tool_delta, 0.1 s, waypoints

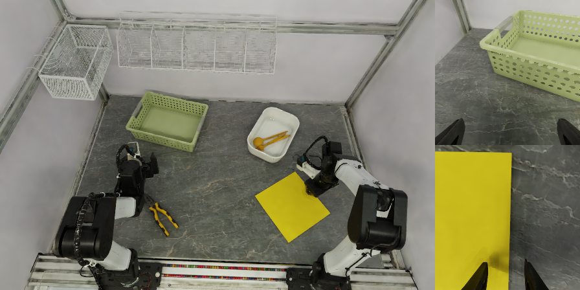R 380 923 377, -4 100 7, 85 -1 53, 37. L -279 862 478, -15 38 91, 99 2 16, 91. Camera 944, 2 85 53, 100 -2 0

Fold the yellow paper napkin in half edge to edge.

R499497506501499502489 L500500500
